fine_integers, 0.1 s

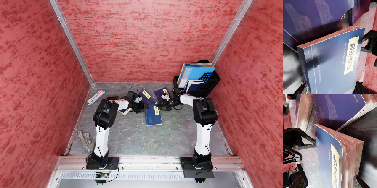R 401 -97 60, 1 83 -56, 8 -56 -82, 60. L 389 16 50, 7 -81 -59, -2 -59 81, 59. Camera -119 62 883, 63 -1 -78, 0 -100 1
40137,-9711,6029,-21696,-811,-536,6015,38891,1600,4969,21989,184,835,5865

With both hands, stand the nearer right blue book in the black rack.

40153,-8791,4933,-21469,-759,35,6004,39454,1467,5011,21548,164,404,5933
